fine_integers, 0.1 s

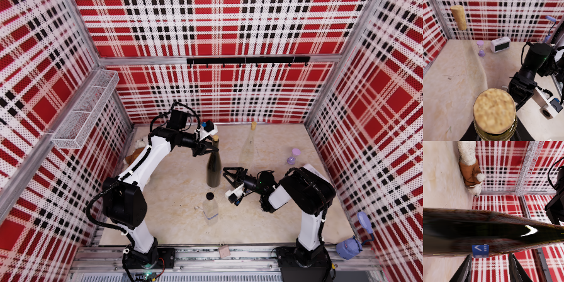R 315 -11 144, 45 89 2, -2 -1 100, 43. L 353 38 290, 6 -90 -44, -100 -7 1, 30. Camera -120 49 898, 64 0 -77, 0 -100 -1
31527,-1148,14445,4469,19388,19634,4284,35324,3787,28952,16006,-14835,9914,2953

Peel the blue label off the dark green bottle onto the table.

32025,163,13300,4870,19702,19446,4276,35189,3664,28876,16003,-14691,9769,0
